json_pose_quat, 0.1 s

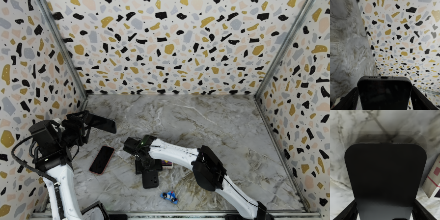R 219 123 26, 1 -1 -100, 14 -99 1, 74. L 308 364 303, 92 -26 -29, 27 -9 96, 71. Camera -138 62 889, 65 -1 -76, 0 -100 1
{"right": {"position": [0.219, 0.123, 0.026], "rotation": [0.005, 0.998, 0.069, 0.004], "gripper": 0.074}, "left": {"position": [0.308, 0.364, 0.303], "rotation": [0.474, 0.641, 0.482, 0.365], "gripper": 0.071}}

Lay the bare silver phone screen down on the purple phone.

{"right": {"position": [0.216, 0.122, 0.024], "rotation": [0.007, 0.998, 0.070, -0.003], "gripper": 0.055}, "left": {"gripper": 0.055}}
